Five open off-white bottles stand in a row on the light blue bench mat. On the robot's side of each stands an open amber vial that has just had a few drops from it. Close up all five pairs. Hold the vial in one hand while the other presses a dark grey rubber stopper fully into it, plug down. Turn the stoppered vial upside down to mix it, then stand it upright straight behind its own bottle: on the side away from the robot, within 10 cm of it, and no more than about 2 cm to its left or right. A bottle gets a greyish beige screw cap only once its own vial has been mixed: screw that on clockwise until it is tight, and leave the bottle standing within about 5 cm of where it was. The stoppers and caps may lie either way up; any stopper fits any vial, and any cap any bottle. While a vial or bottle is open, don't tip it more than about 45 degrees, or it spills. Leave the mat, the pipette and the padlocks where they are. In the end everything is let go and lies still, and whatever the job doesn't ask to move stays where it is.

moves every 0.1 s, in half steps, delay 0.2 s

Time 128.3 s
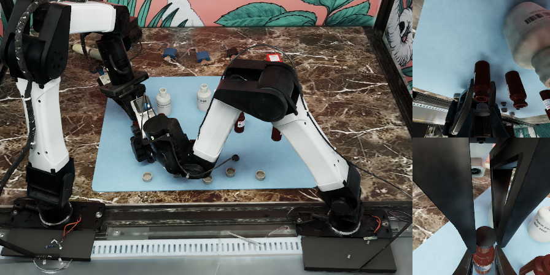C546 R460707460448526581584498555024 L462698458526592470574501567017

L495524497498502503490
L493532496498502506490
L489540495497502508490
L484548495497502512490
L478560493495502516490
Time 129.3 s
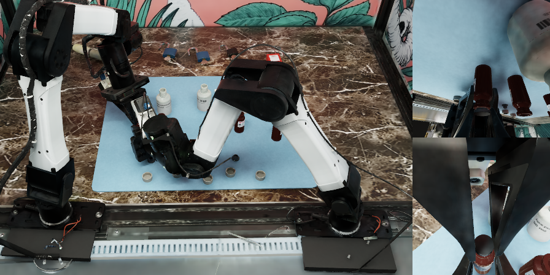C546 R460707460448526581584499554024 L462701457526591467574503567017

L474554493497504519490
L487524499502502511490
L493512500505500508490
L499500502506500502490
L499500502506500502490
L499502502505500503490
L496502502507500504490
L496502502507500504490
L496502502507500504490
L497502501507500504490
L498502503505500503490
L498502503
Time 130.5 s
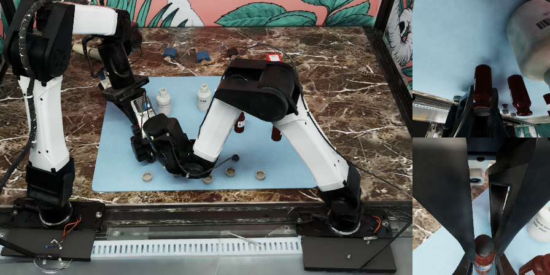C546 R460707460448526581584498554025 L462701457526591467574502567017

L498502503
L498502503
L498502503
L498502503
L498502503
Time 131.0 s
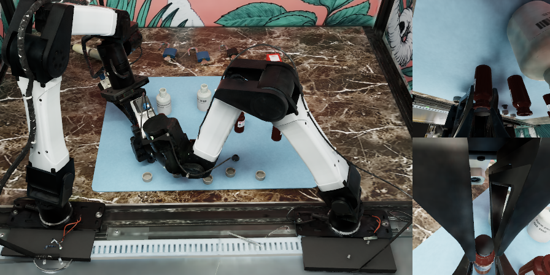C546 R460707460448526581584498555025 L462701457526591469574502567017

L498502503502500501517
L498502503502500501517
L499502502502500501515
L505498496
L506496490494500494500
L506496490494500494500
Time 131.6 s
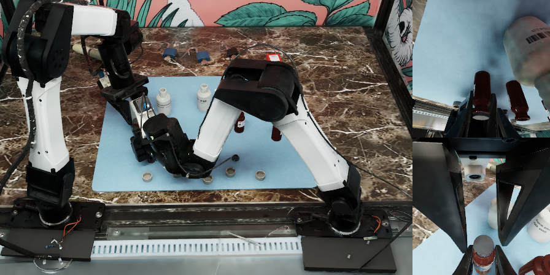C546 R460707460448526581584498555025 L461701459523593472574502567033

L504504490494500494500
L503512492496500495500
L502508494
L503502499
hold
hold
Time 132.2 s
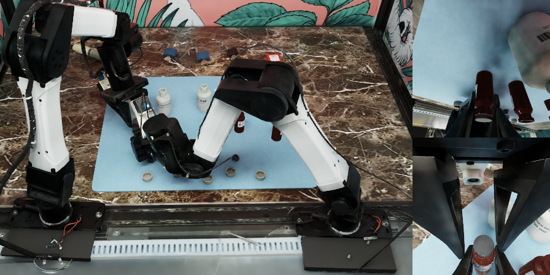C546 R460707460448526581584497555025 L461702458524593471574502567033

hold
hold
hold
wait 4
L509478496498502499505
L514456492498500499505
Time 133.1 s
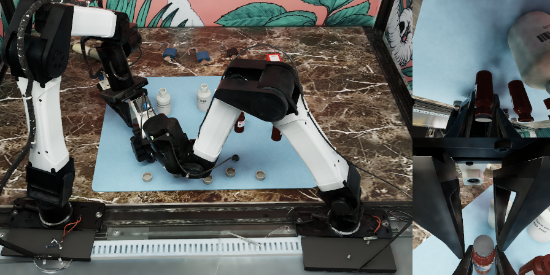C546 R460707460448526581584498555025 L461702458525592470574502567033

L511446493
L508442495
L503454495
L498468492
L498478492498500506469
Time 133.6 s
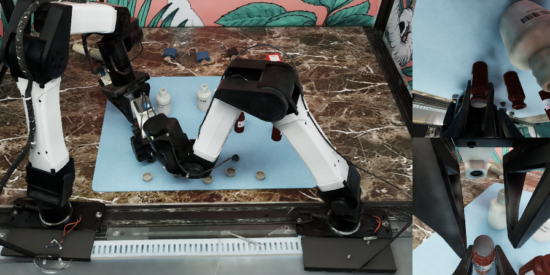C546 R460707460448526581584498555025 L463698458527592471574500567037

L499478494500500504469
L499480497500500504484
L498480499
L497482501
L496488500
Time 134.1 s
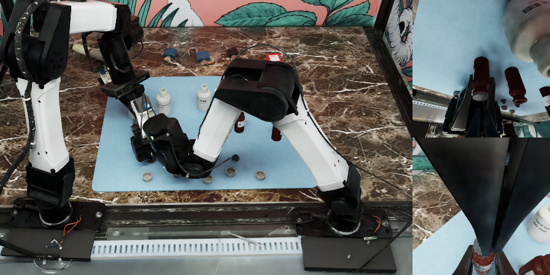C546 R460707460448526581584498555025 L463696457526591469574501567004

L494508498
L496526500
L497532501
L497538501
L498536503
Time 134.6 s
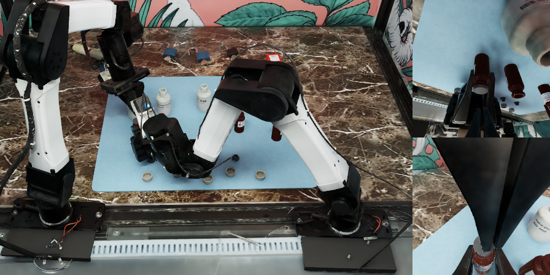C546 R460707460448526581584498555025 L463695457526592470574501567003

L500534504
L495540504500500504500
L492546502497502508500
L487556499495502511500
L483564497493502512500
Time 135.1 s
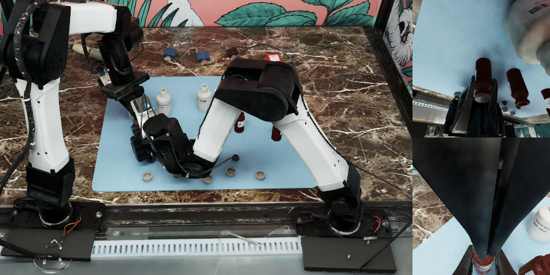C546 R460707460448526581584498555025 L462698457525592470574502567003

L479572492490502515500
L477574492490502515500
L474580488489504517500
L471588486487504520500
L471588486487504520500
L471586486487504520500
L483558489490502512500
L495528492493500503500
L503500499498500499500
L510472506502500494500
L508476505502500494537
L508480505502500494536
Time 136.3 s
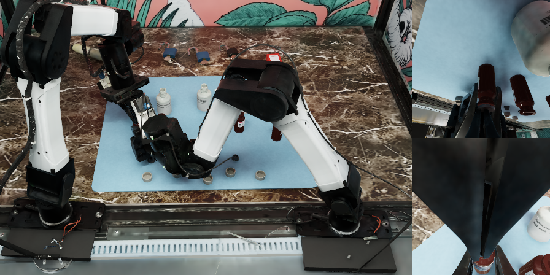C546 R460707460448526581584498554025 L462700456523592469574504567003

L506494499499500497520
L504500498
L504500500
L504500500
L503512502
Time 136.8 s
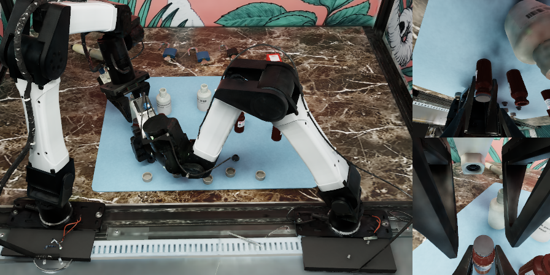C546 R460707460448526581584498554025 L462697457524592470574503567039

L503526502
L501538503
L501548503
L499544502
L500534504
L500528504
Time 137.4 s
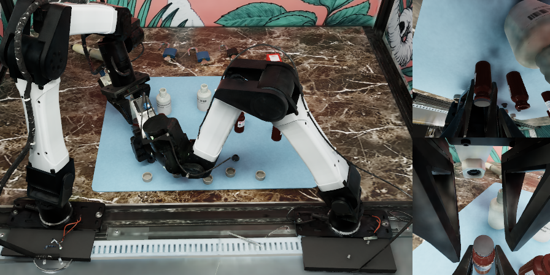C546 R460707460448526581584498554025 L462698457524592471574502567039

L497528501
L498528499
L498526499
L498522499
L498512499
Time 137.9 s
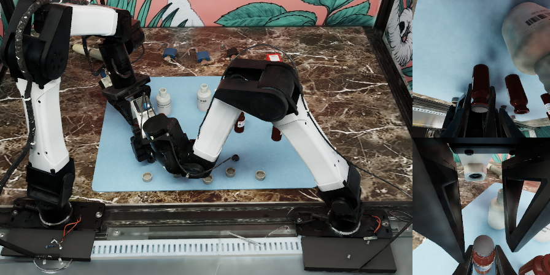C546 R460707460448526581584498554025 L463701458525593471574501567039

L498512499
L499512497
L499512497
L499512497
L499510497
L499510497
L499510497
L499510497
L499510497
L498510499
L500486496
L503462492
L503452492
L503444492
L503452495
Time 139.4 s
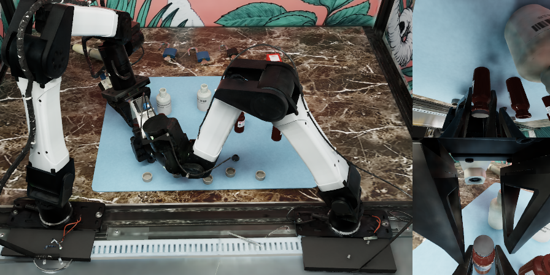C546 R460707460448526581584498555025 L462701458525592471574501567039

L502462494
L500468493500500500467
L500470496501500498467
L502470497501500498483
L502470497
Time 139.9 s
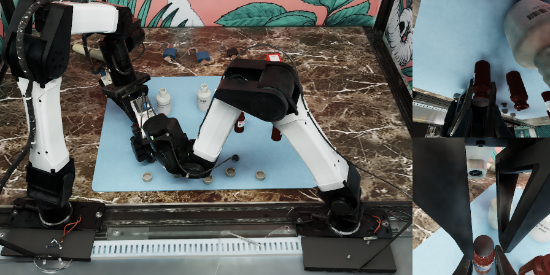C546 R460707460448526581584498555025 L463698457524592469574503567014

L501474498
L499480497
L499486497
L501504498
L502522501
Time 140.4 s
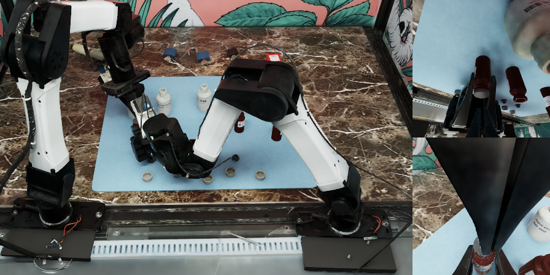C546 R460707460448526581584498555025 L463696457525592469574503567003

L501530503
L501536503
L501536503
L498536503502500501500
L493544500498500506500
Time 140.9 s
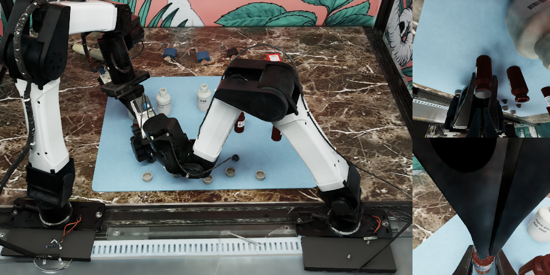C546 R460707460448526581584498555025 L463696456525592469574502567003

L488554500496500510500
L481566497493502515500
L474578493491502518500
L468586491491504522500
L462598485488504526500
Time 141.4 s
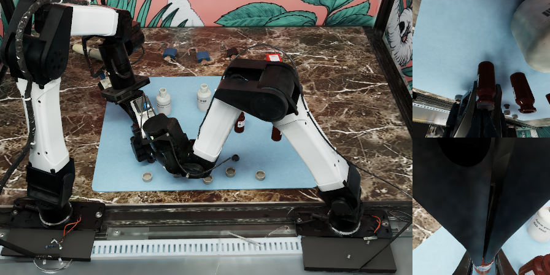C546 R460707460448526581584498555025 L462700456524592469574503567003

L455608481486504529500
L450618478484506533500
L452616482485506531500
L452612482485506531500
L470570488491504518500
L488530493495500508500
L499500502499500502500
L507474507505498496500
L505476508504498498537
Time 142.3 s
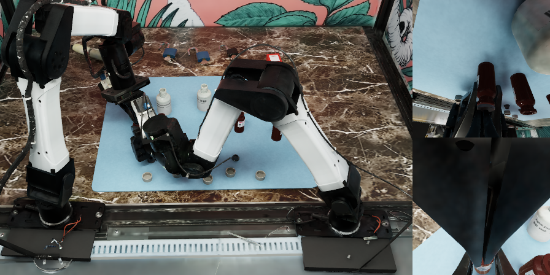C546 R460707460448526581584498554025 L462700456524592468574503567003

L505480508504498498537
L501492503501498498520
hold
hold
L499504502
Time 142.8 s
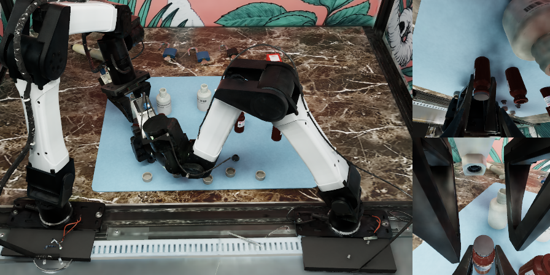C546 R460707460448526581584498554025 L463697457525592470574501567039

L499516502
L498528503
L498538503
L498548503
L498542506
L498534506
L500526507
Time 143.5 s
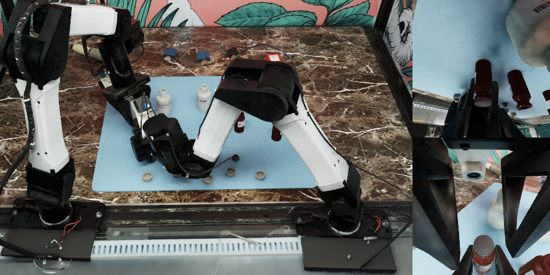C546 R460707460448526581584498554025 L463699456526592470574501567039

L499524502
L499524502
L499524502
L499520502
L500518500
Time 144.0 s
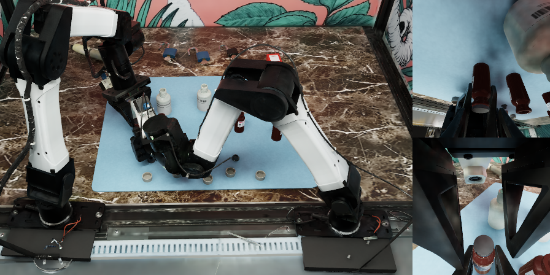C546 R460707460448526581584498554025 L463700457526592471574500567039

L500518500
L500518500
L498518499
L497516501
L498516499
L498514499
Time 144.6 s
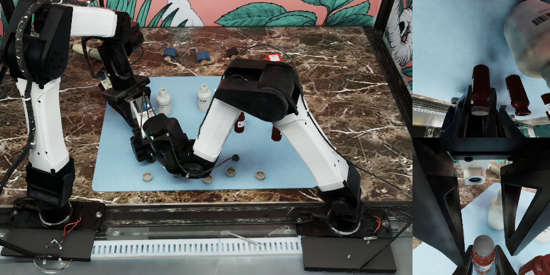C546 R460707460448526581584498554025 L463701457527592471574500568039

L499514497
L499514497
L499514497
L499514497
L498514496
L499514497
L499514497
L498490499
L498466499
L498458499
L498450499
L498460496
L495470492
L495476492501502503467
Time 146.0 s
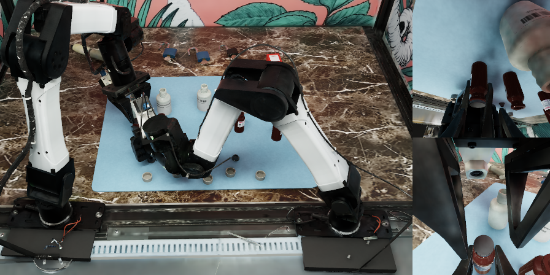C546 R460707460448526581584498554025 L463698458527592471574500568039

L496476495501502503467
L498478496502502501484
L498478496
L498480499
L498482499
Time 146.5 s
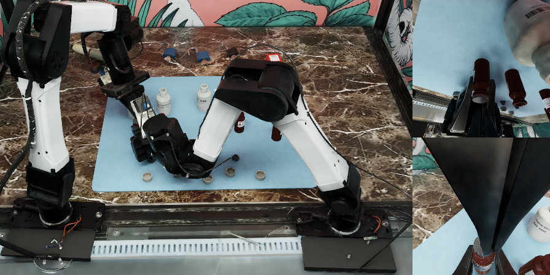C546 R460707460448526581584498554025 L463697458526591469574502568003

L500500500
L500518500
L499526502
L499532502
L498534503502500501500
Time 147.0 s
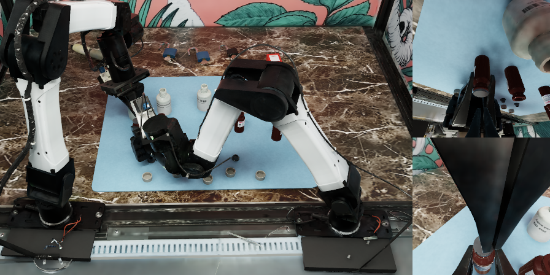C546 R460707460448526581584498554025 L463696457526592469574502567003

L496536502501500503500
L490548501497502508500
L485560498495502511500
L477576492492504516500
L471588486490504520500
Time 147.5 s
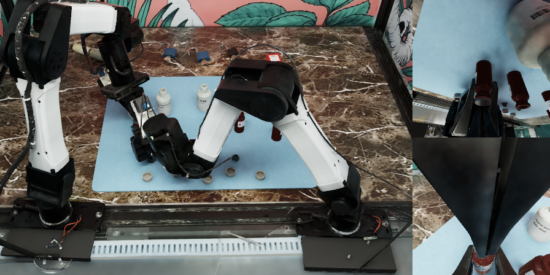C546 R460707460448526581584498554025 L462699457524592470574503567003

L464602482485504524500
L455622474483506530500
L447632471481506533500
L440642467481508538500
L440636467482508536500
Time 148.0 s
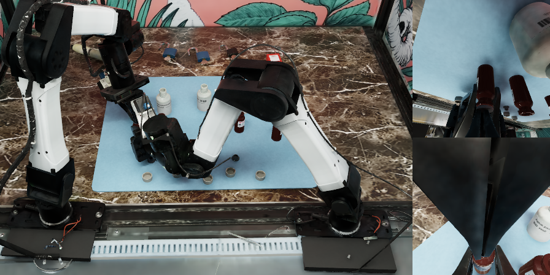C546 R460707460448526581584498554025 L462700457523592469574504567003

L440636467482508536500
L464588475486504522500
L487542483490500508500
L499504497497500501500
L510474506503498495500
L510478504502500494537
L507482504502500497537
L504492500500498496520
L504498498
L504498498
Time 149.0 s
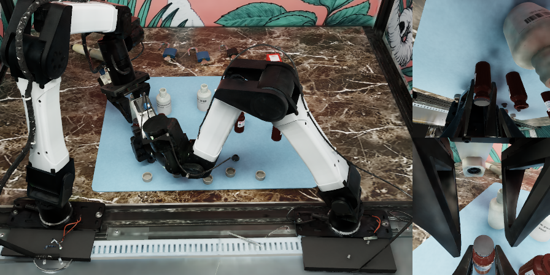C546 R460707460448526581584499554025 L462698458524592470574502567039

L504498498
L503510499
L502524501
L499536502
L498546503
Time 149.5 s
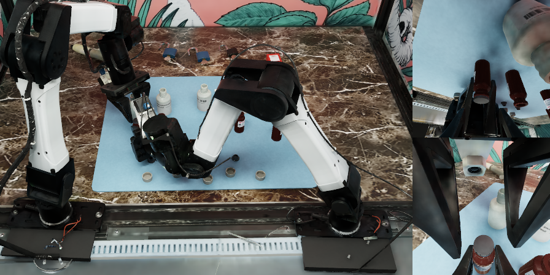C546 R460707460448526581584498554025 L462698457525592470574502567039

L500538504
L502530508
L503524507
L501522506
L501522503
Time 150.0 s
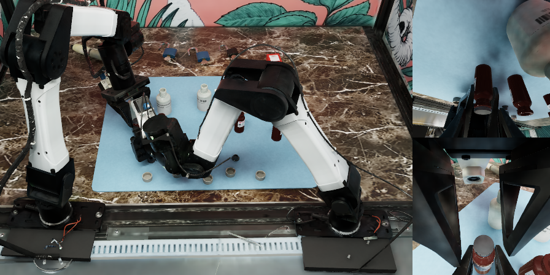C546 R460707460448526581584498554025 L462701457525592470574501567039

L499522502
L500520500
L500518500
L498518499
L498518499
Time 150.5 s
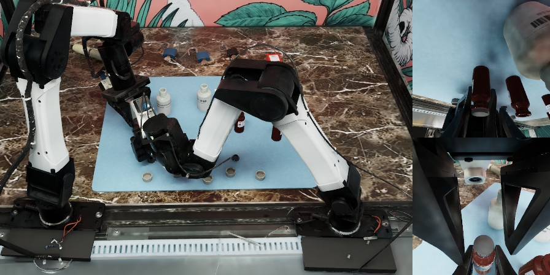C546 R460707460448526581584498554025 L463701458526592471574500567039

L498516499
L499514497
L499514497
L499514497
L499514497
L499514497
L499514497
L499514497
L499514497
L499514497
L500488496
L502462494
L502454494
L502446497
L502458494
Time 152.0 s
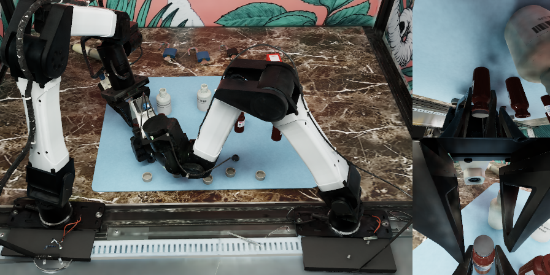C546 R460707460448526581584498555025 L462701458526592471573500568039

L498470492
L499476490499502502467
L500478493501502503467
L500478496502502501483
L500478496
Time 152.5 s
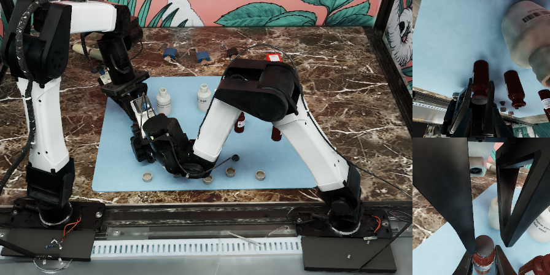C546 R460707460448526581584498555025 L463698458526592470574501568014

L498480499
L498484499
L498500499
L497518501
L499528502
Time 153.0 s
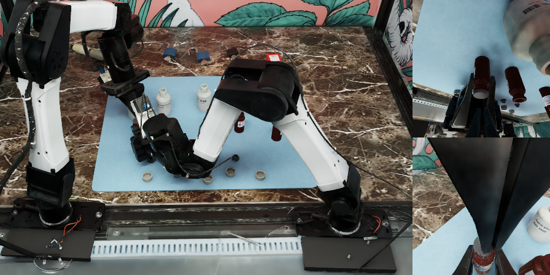C546 R460707460448526581584498555025 L463696457526592469574502567004

L499534502
L498534503501500503500
L496536502
L488550500497500508500
L482564495494502513500
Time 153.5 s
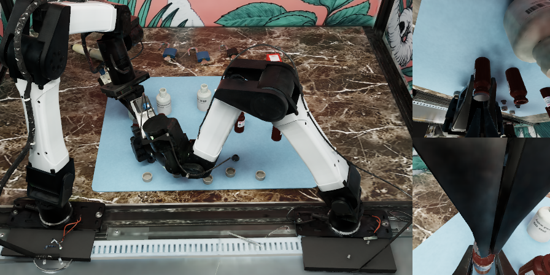C546 R460707460448526581584498555025 L463697457526592470574501567004

L475578494491502518500
L470588491489504521500
L463602484487504525500
L453622477482506531500
L446632473480506535500
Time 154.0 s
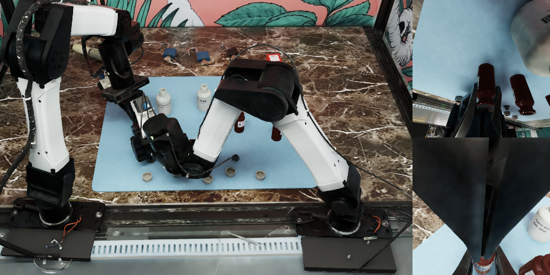C546 R460707460448526581584498554025 L462700456524592469574503567004

L438640470480508539500
L440636471483508539500
L440636471484508537500
L463588479488504523500
L485542486492500509500
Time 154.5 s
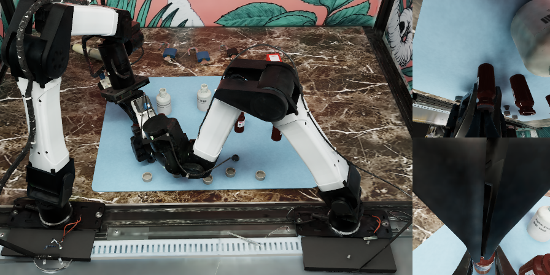C546 R460707460448526581584499554025 L462700456524592469574503567004

L498504499499500502500
L508474510505498496500
L507478507502498497536
L505482508504498498536
L503492502501498498520
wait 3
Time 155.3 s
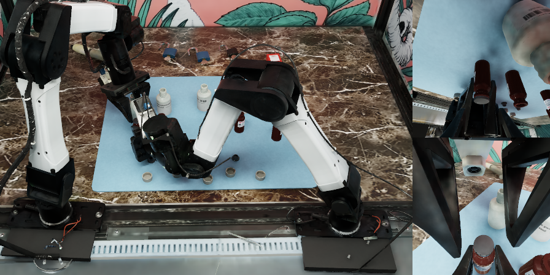C546 R461707460448526581584499554025 L462698458524592470574502567039

L502512501
L502524501
L501536503
L499546502
L501540503
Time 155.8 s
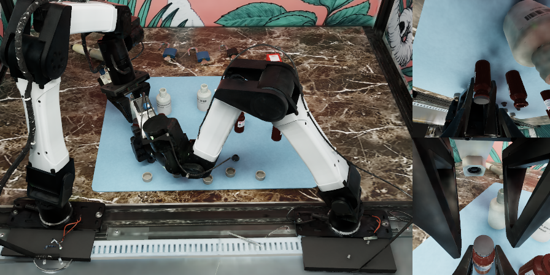C546 R460707460448526581584498554025 L462698457524592470574502567039

L500532504
L501526506
L499526502
L497524501
L498524499
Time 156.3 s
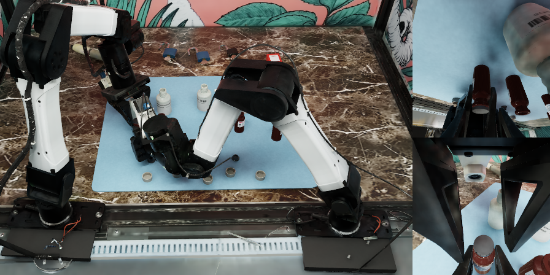C546 R460707460448526581584498554025 L462700458525593472574501567039

L498520499
L500516500
L500516500
L500516500
L500514500
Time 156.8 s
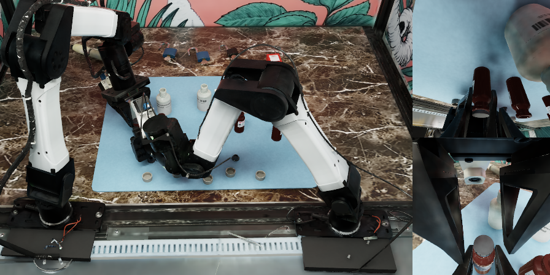C546 R460707460448526581584498554025 L462701458525592471574501567039

L501514498
L499514497
L499514497
L501514498
L501514498
L499514497
L499514497
L499514497
L499514497
L499514497499502502495
L499514497499502502495
L501514498
L501512498
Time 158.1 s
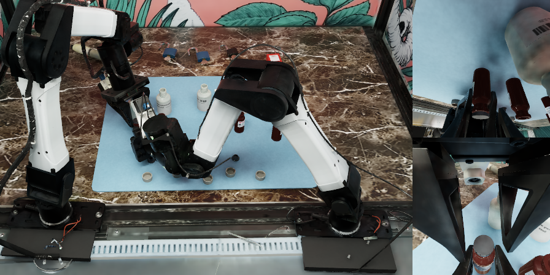C546 R460707460448526581584498555025 L462702458526592471573501568036

L501512498
L501512498
L497510501
L493508503
L494506501
L494502501
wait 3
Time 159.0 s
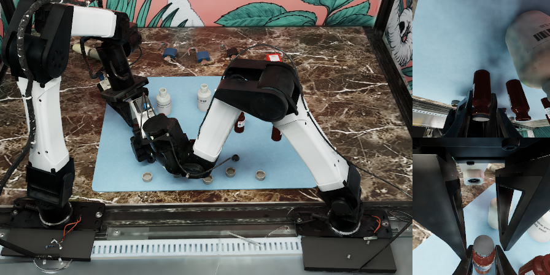C546 R460707460448526581584498555025 L462702458526592471573501568035

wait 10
R500498500 L496502500499502502465
R500496500 L496502500499502502465
R500496500500500500523 L499500502500502500482
R500496500500500500523 L500500500500502500482
R500496500502500501520 L497500501500502500481
R499484502503500507500 L497500501
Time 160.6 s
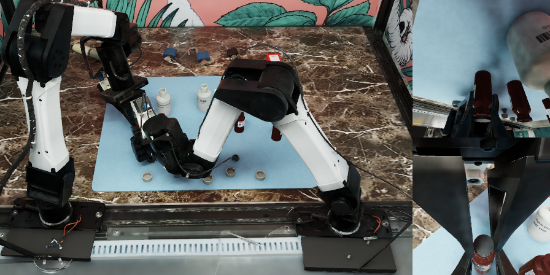C546 R461708460448528581584497555036 L461702458526592471573501568019

R496480502504502509500 L499500502
R496480502504502509500 L500500500
R498472499504502509500 L494466487493502503490
R502466497503502507500 L488434474487500506490
R515456484 L490390482498500499490
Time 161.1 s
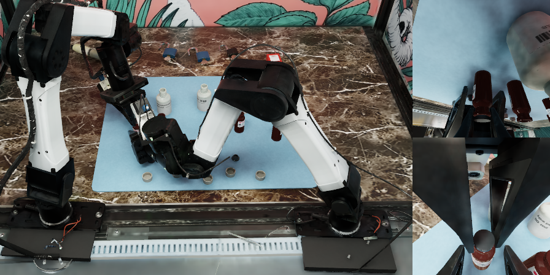C546 R461709460448529581583496555046 L461702458526592470574501568019

R524440470502502501500 L495352492514500492490
R539428456496500495500 L513330544548502481490
R552424448493498489500 L528316586576502470490
R583450448483494470500 L542350640595504466490
R605480450475492453500 L550388679607506466490
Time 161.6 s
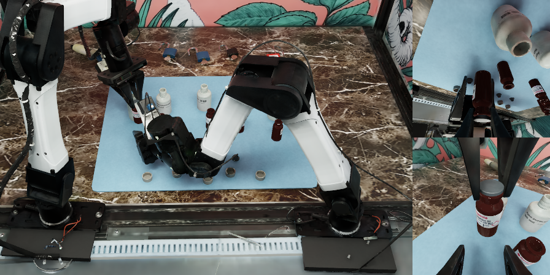C546 R465704455448531579583495556046 L463686462529593479574492567019

R622510449465488440500 L555396705617506465490
R632528444457486433500 L556376725630506464490
R646544438449484427500 L549342721638502465490
R657552436441486425500 L544308715645500466490
R666556428432486424500 L531266690652498466490
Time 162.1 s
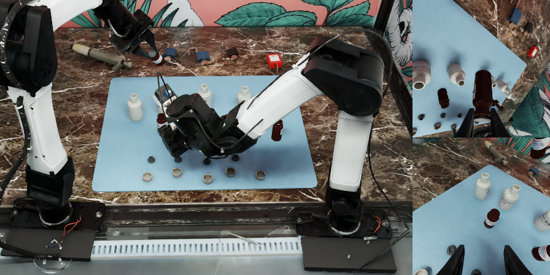C546 R483695446452553570576485563046 L472672491547583529570445545019

R669548420426486427500 L520232667657496465490
R667532412419488434500 L502204620662494465490
R668522403415488439500 L490180583665492465490
R653516415423490449500 L473168528666488466490
R636512428430492458500 L459160486670486463490
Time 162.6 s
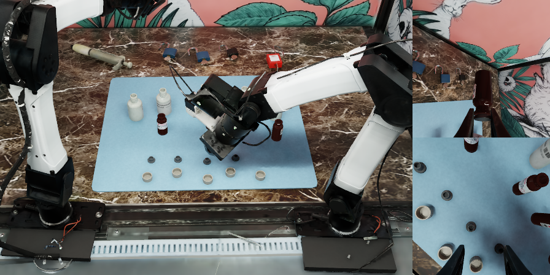C546 R511702437478589539567485572046 L479649520559536573558419493019

R605520439444492469500 L443174433667482464490
R579528446454492476500 L432186395666480463490
R551534454467490484500 L424224366653480464490
R537538460475492487500 L419256347643480465490
R528526468483494489500 L425304357618482471490
